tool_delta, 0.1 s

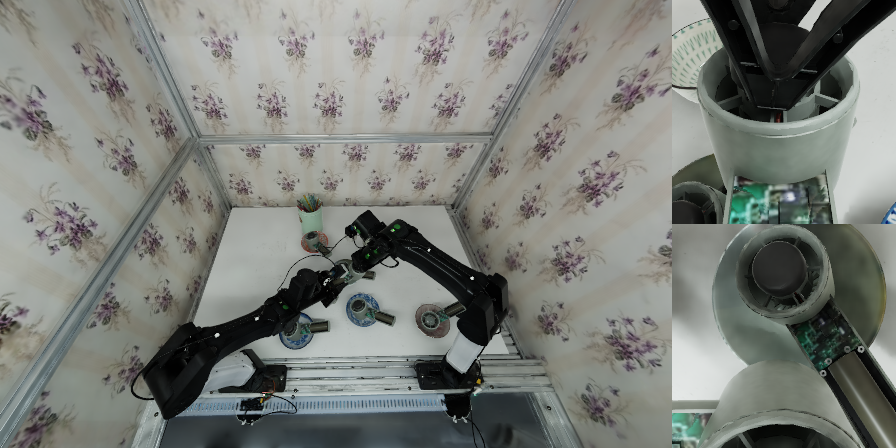R 85 699 419, -26 94 21, 80 8 59, 31. L 20 733 380, 70 40 59, 57 17 -80, 36. Camera 896, 0 76 65, 100 -1 0

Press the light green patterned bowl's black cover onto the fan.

R498500503499500500469 L501499500500500500464
